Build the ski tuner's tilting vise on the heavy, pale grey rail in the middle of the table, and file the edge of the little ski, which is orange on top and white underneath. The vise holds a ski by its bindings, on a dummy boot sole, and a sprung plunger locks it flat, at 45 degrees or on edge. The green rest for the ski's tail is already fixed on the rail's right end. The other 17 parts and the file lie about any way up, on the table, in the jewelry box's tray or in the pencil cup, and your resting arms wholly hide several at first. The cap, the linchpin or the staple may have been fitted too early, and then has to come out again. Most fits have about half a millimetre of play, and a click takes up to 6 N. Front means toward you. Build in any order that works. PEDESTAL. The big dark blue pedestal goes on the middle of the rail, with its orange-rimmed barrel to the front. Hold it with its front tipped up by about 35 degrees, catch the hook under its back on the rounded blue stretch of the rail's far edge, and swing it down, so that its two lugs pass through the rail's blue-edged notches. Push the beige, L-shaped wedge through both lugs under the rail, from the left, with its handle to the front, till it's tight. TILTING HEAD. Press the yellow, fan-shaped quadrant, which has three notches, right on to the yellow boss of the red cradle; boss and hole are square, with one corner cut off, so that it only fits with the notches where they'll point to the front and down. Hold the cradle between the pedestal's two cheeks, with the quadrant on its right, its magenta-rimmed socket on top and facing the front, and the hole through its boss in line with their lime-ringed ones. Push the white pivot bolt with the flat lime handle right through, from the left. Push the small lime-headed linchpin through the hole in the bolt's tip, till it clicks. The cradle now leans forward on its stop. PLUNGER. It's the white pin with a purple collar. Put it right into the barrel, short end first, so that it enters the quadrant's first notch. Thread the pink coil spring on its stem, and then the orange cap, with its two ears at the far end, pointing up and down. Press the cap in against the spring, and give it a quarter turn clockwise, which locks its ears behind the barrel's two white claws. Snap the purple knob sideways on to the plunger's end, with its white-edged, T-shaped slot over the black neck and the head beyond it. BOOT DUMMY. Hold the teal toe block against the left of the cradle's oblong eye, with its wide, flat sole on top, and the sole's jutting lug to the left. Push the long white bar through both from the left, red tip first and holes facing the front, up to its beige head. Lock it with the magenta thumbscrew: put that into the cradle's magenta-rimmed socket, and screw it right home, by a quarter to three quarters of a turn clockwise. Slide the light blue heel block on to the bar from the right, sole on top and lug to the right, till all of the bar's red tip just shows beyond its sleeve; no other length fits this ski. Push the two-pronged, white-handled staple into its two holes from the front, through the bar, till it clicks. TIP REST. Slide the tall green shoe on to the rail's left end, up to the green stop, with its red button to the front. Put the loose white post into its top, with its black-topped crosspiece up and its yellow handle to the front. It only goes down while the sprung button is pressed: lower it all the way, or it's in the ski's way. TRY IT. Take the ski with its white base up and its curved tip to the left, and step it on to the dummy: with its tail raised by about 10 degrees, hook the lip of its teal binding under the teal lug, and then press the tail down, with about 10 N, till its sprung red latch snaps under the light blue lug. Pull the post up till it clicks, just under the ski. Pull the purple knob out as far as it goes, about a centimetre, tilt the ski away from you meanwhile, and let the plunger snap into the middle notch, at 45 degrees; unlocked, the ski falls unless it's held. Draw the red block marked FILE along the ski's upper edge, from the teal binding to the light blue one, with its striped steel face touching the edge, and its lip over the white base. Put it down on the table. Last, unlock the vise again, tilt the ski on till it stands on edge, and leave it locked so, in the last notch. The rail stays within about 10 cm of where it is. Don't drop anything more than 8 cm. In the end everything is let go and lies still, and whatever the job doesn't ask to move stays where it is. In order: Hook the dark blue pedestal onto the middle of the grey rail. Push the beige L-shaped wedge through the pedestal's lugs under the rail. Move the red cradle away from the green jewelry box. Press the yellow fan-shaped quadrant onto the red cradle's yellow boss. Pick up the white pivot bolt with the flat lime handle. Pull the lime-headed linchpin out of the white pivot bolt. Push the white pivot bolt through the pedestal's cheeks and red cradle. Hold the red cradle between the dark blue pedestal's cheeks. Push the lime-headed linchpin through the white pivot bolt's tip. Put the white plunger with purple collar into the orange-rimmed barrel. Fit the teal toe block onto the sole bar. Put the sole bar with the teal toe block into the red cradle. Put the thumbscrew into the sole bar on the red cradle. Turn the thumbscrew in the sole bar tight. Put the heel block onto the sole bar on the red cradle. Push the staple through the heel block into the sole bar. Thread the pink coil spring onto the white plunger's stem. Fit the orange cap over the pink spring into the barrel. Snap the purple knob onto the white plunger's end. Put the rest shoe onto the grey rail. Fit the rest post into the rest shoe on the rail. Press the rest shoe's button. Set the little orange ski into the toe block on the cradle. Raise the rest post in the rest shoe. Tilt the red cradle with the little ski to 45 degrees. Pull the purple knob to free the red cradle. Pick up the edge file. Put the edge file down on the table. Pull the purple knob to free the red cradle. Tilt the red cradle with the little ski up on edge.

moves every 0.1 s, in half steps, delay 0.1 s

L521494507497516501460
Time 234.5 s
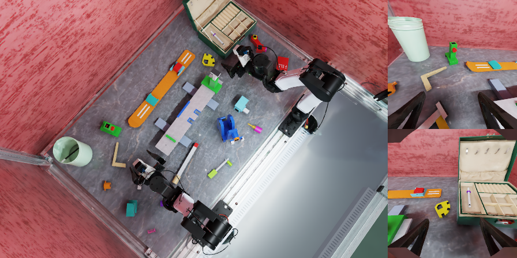C578 R537809399427532561563498577090 L442810284434532568569490572090

L544486514496530501460
L565480521493544502466
L577474523493552502486
L582484525491558501493
L585492523490560499500
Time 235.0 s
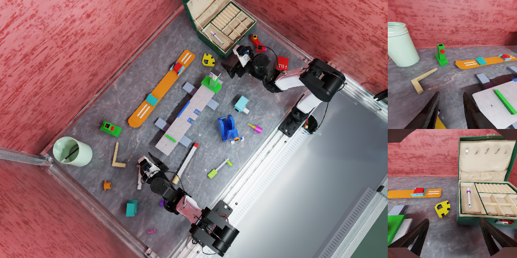C578 R537809399427532561563498577090 L451805288449533580583492556038

L590494527490562499500
L589486529491562501500
L589478531492562504500
L588476528494562504500
L590478527495564503500
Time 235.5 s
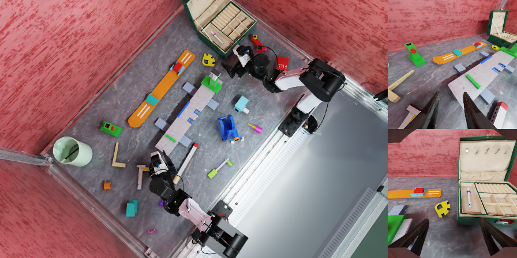C578 R537809399427532561563498577090 L465804292479538590596494526038

L593482526495564503500
L593482524495564503500
L594484522496562501500
L593486519496562501500
L591492519494562498500
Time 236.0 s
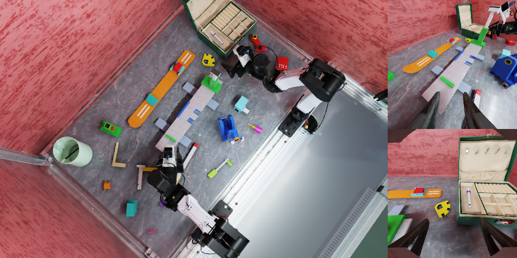C578 R537809399427532561563498577090 L479801297510542590599496491038

L591498517494562498500
L592500513494560498500
L593502511495560496500
L591500511495560496500
L589502510495560496500
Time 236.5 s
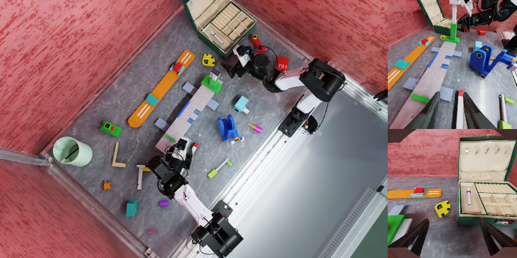C578 R537809399427532561563498577090 L494802302540547579590496457038

L590502508496560494500
L589502505496558494500
L589502504496558492500
L590502502496558492500
L588502501494556492500
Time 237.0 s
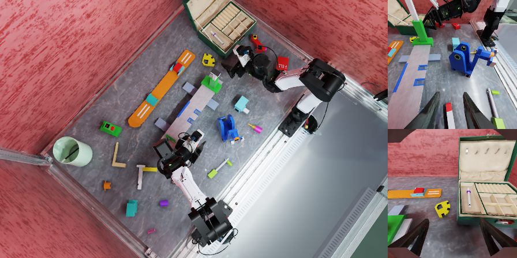C578 R537809399427532561563498577090 L508805306564551558569495428038

L564498496497540491500
L557496493497536491500
L553494492495532490500
L551494498495532490500
L546494494495526490500
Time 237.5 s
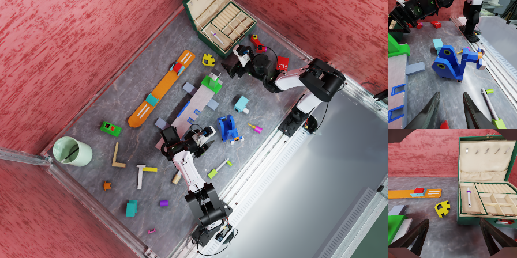C578 R537809399427532561563498577090 L518807308575553540550494414038

L539494491495522490500
L532494491493518489500
L532494493493518489500
L532494491493516489500
L532494491493516489500
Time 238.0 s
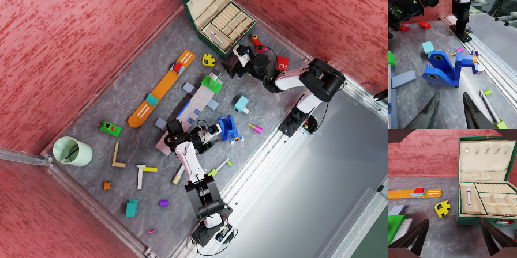C578 R537809399427532561563498577090 L523808309579553530540493408038

L530494493493516489500
L525494493493514489500
L520492490493508489500
L516490488492504491500
L514488490492504491500
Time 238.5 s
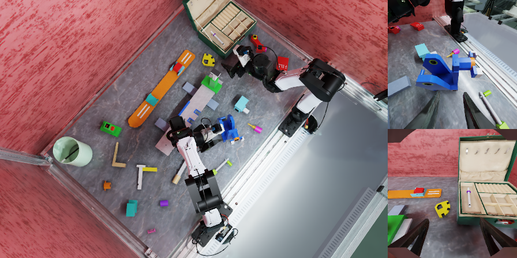C578 R537809399427532561563498577090 L525808309581553525534493406038

L514488490494502492500
L512488489494502492500
L511490491494502492500
L511490491494502492500
L508490496496502492500
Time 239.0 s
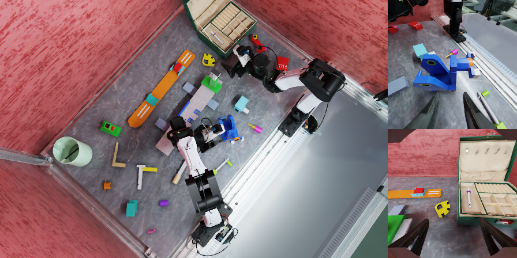C578 R537809399427532561563498577090 L526808308582552523533491406038

L504492499498500493500
L502496501
hold
hold
hold
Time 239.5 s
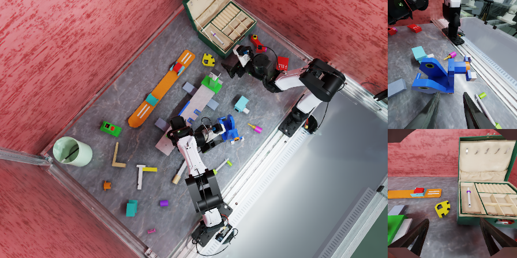C578 R537809399427532561563498577090 L527806308584550523532489406038

hold
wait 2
L515514505
L529524507499500497500
L537530510
L530526510
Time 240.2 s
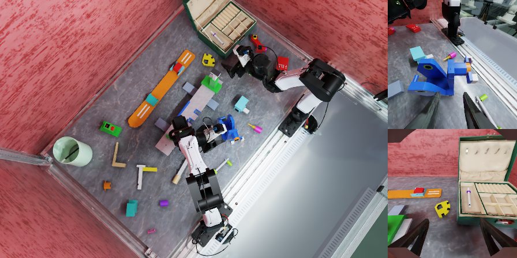C578 R537809399427532561563498577090 L530809308584549521531488406038

L521522513
L517518512
L517518512
L512514508
L510512507
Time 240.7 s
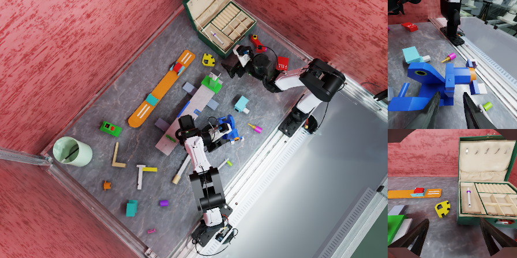C578 R537809399427532561563498577090 L534812310584549521531488406038

L511514506
L515516505
L517516507
L510512507
L506510506
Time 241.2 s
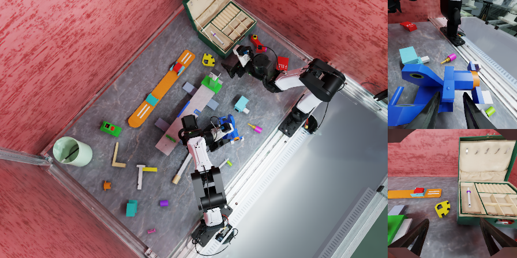C578 R537809399427532561563498577090 L536813310585549522531487406038

L503508503
L504510501
L504508501
L504508501
L502508501
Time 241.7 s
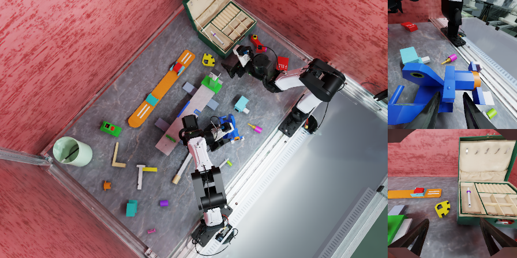C578 R537809399427532561563498577090 L537814311585548522532487406038

L500506500
L500504500
L498504499
L498504499
L498504499
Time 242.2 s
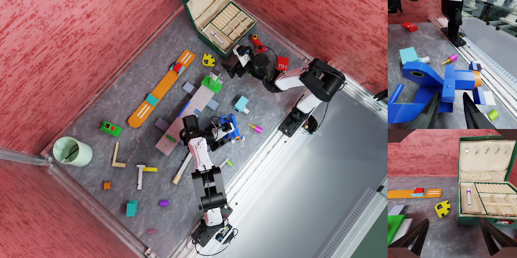C578 R537809399427532561563498577090 L537814311585548523532487406038

hold
hold
hold
hold
hold
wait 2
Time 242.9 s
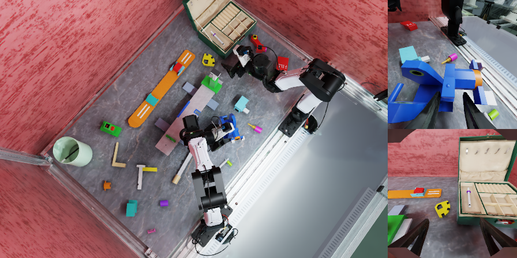C578 R537809399427532561563498577090 L537814311584549522532488406038

L500498500498500499462
L500498500498500499462
L500498500499500497484
L500498500499500497488
L500498500499500497488
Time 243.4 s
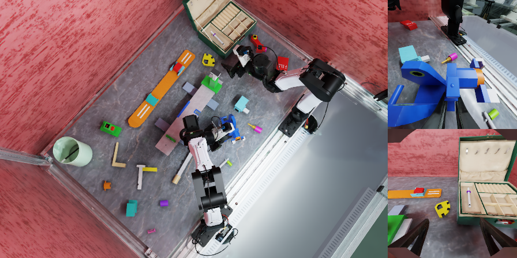C578 R537809399427532561563498577090 L537815311584550522532488406012

L500498500499500497489
hold
hold
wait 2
L497466501
L494436504501496498490
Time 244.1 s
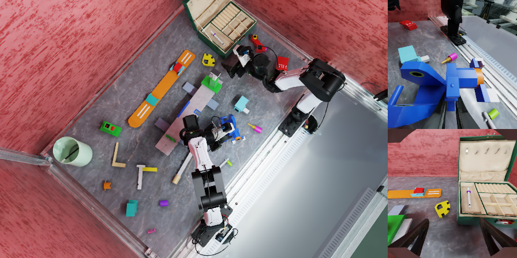C578 R537809399427532561563498577090 L537814311584550522532487406012

L481408519497492497490
L469386536498486493490
L449368555495478490490
L439366560488472486490
L428378559480468479490
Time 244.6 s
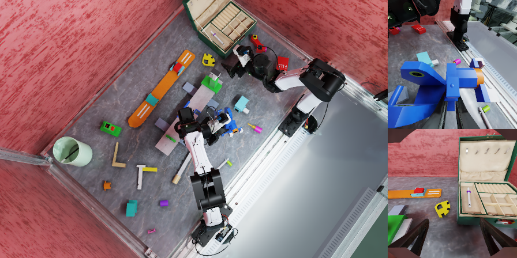C578 R537809399427532561563498577090 L529798319582551526540482410012

L425396558473466474490
L426420548469468471490
L433432539472470470490
L448440530480474470490
L447450527482474471490
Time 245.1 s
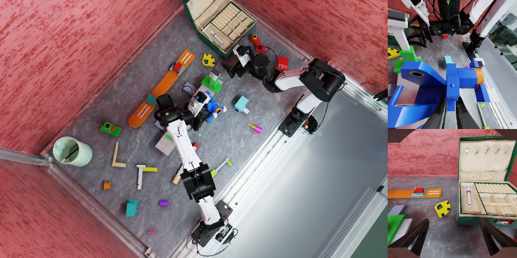C578 R537809399427532561563498577090 L512789331580549535555463426012

L440458529485472470490
L442462530490474474490
L439478527490474474490
L439486527492476474490
L441490527493476475490
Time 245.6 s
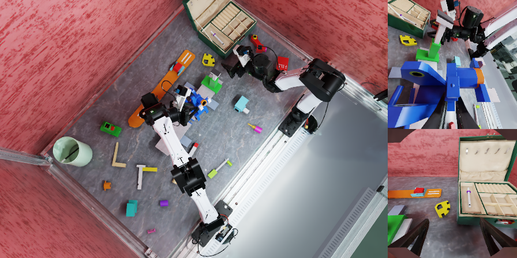C578 R537809399427532561563498577090 L499791335578546541562447442012

L444496524497478476490
L454496519499480479490
L460496519503484484490
L469498517505490491490
L468504515503490497490
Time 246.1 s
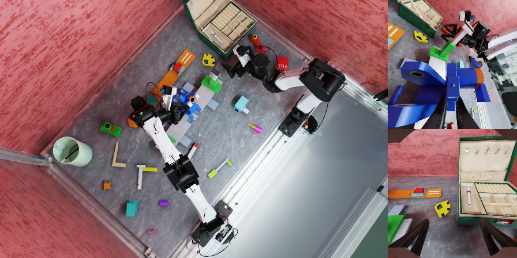C578 R537809399427532561563498577090 L491794338579538547559435453012

L466510514503490499490
L465514512500490500490
L468520509501492503490
L477518507501494503490
L490512505
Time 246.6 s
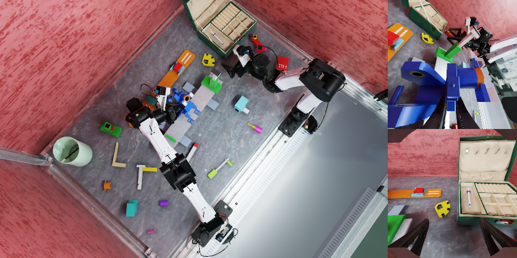C578 R537809399427532561563498577090 L486798339578538550561433457012

L494506504
L496502505506498500490
L498496506508500501490
L498490506508500501490
L498484508510500501490
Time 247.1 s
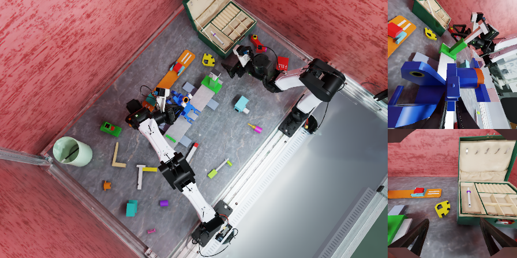C578 R537809399427532561563498577090 L486801338578539549561432459012

L498480508510500501490
L498478508510500501490
L498478508510500501490
L498478508510500501490
L498480508510500501490
L498480506510500501490
L501482504508500501490
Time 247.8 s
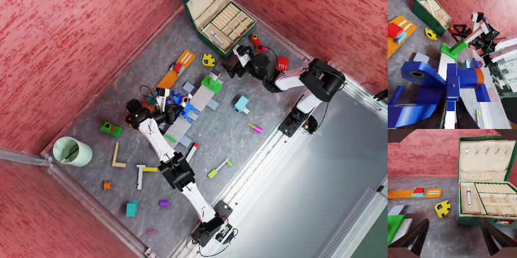C578 R537809399427532561563498577090 L486802339577539550561433458012

L501482503506500500490
L501482503
L502484501
L502486501
L503488499
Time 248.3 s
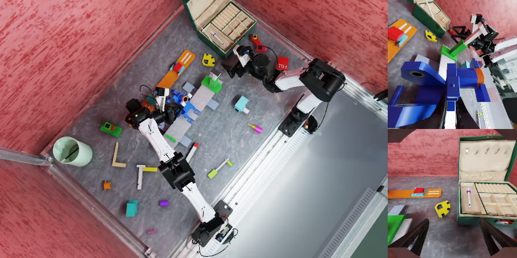C578 R537809399427532561563498577090 L485801339577538551561433457012

L501488498
L501490498
L501490498
L501492498
L501494498
hold
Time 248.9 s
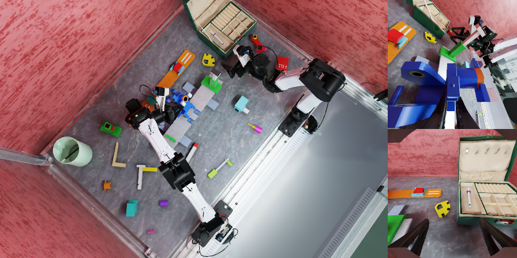C578 R537809399427532561563498577090 L486799339577538551561434456012

hold
L500504500
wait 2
L503510497
L506514496499500497490
L506516496
L508516494
L512512495
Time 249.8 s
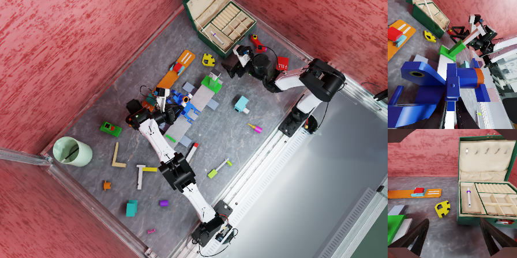C578 R537809399427532561563498577090 L486801339577538551561433457012

L514512496
L509506499
L505504504
L505504504
L506506502
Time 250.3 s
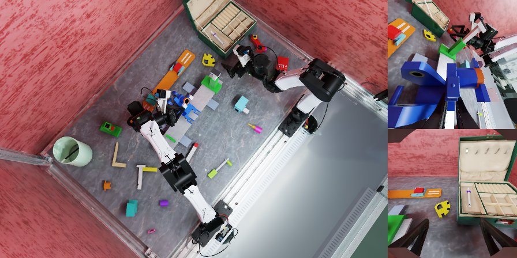C578 R537809399427532561563498577090 L487801338577538552561434456012

L506506502
L506506500
L504504499
L504502499
L504502499
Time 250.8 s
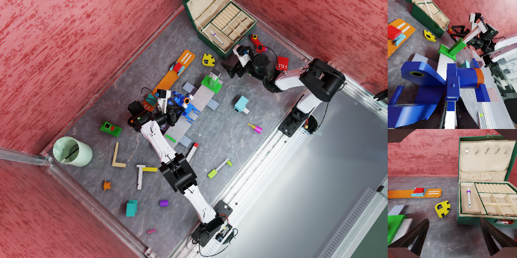C578 R537809399427532561563498577090 L487802338577537552561434456012

L504502499
hold
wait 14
L501504498497502497490
L502504501
L505500497
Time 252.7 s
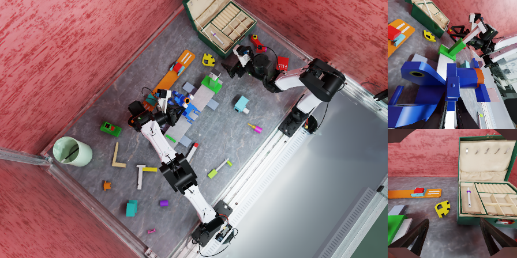C578 R537809399427532561563498577090 L488801338577537551561434456012

L504502499
L505500497
L506498496
L508496494
L511494493
L513494492499500504490
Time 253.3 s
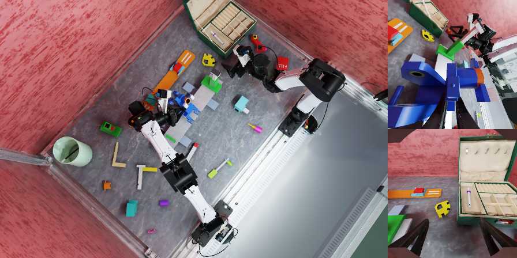C578 R537809399427532561563498577090 L488800337578536551560433456012

L513494492502500507490
L513498492505500510490
L513500492506500513490
L510500495501500509490
L507498498
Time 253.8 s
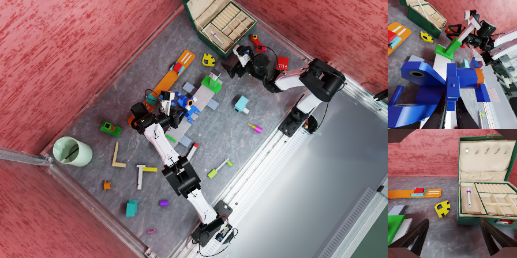C578 R537809399427532561563498577090 L490800336576539553564440452012

L504500499
hold
hold
hold
hold
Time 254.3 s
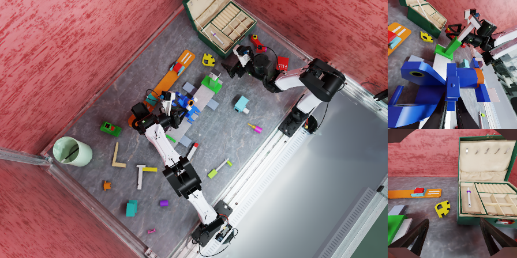C578 R537809399427532561563498577090 L490800336576539553564440453012

hold
hold
hold
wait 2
L506504494505500510490
L513508487513500519490
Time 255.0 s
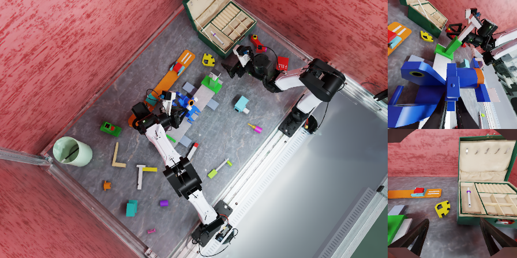C578 R537809399427532561563498577090 L491800336575540553565441452012

L513508487514498521490
L511508491511498518490
L508506494507498511490
L506504496506498508490
L506504496504498506490
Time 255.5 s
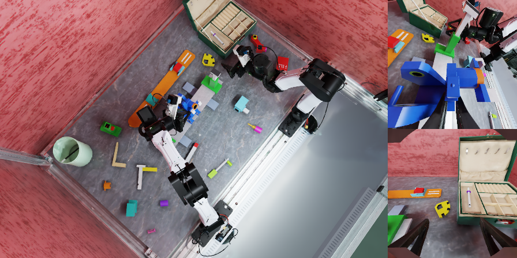C578 R537809399427532561563498577090 L493801333569545557573456448012

L503504497504500506490
L505504497503500505490
L507504498503500505490
L505504497506500508490
L506504496506500508490
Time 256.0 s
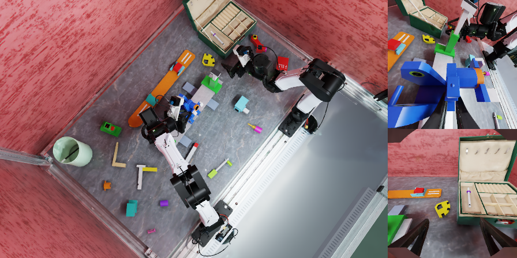C578 R537809399427532561563498577090 L494802333566547559575462446012

L506506496506500508490
L506506496506500508490
L503504497504500506490
L501502496
hold
